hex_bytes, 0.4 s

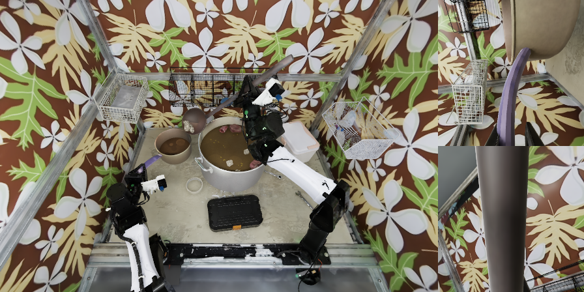R 96 327 538, -11 -54 83, 76 49 42, 12. L -319 646 394, -1 14 99, -9 99 -14, 24. Camera 890, 0 78 62, 100 0 0

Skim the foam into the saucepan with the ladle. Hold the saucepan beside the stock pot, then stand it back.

4BC4B977DAF4830669FFF800800800800800800FFF
